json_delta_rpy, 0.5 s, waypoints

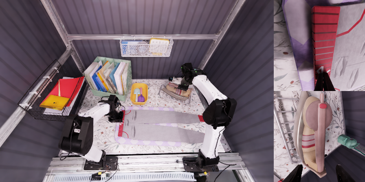R 519 -283 177, 46 -18 -87, 81 -33 49, 56. L 262 207 53, -2 -31 -95, -3 -95 31, 0. Camera -44 80 798, 63 1 -78, 1 -100 0

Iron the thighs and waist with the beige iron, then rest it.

{"right": {"position": {"x": 5.8, "y": -1.1, "z": -10.9}, "rotation": {"roll": -0.3, "pitch": 0.8, "yaw": 0.6}}, "left": {"position": {"x": -4.4, "y": -3.2, "z": -9.9}, "rotation": {"roll": -1.5, "pitch": 1.1, "yaw": 0.6}}}
